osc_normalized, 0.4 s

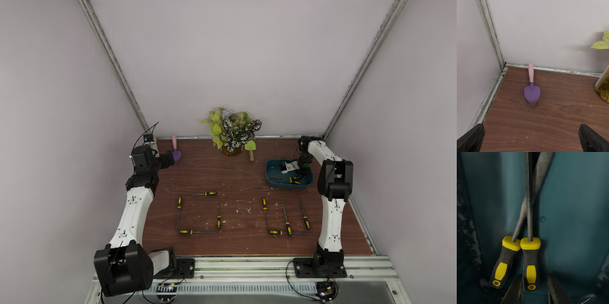R 429 -322 25, -11 2 -99, 99 -4 -12, 27. L 400 365 275, 89 13 -44, 14 -99 1, 93. Camera -126 50 897, 65 1 -76, 0 -100 -2

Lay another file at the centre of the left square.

[0.001, 0.000, -0.003, 0.001, -0.002, -0.009, 0.43, 0.000, 0.000, 0.000, 0.000, 0.000, 0.000, -1.00]
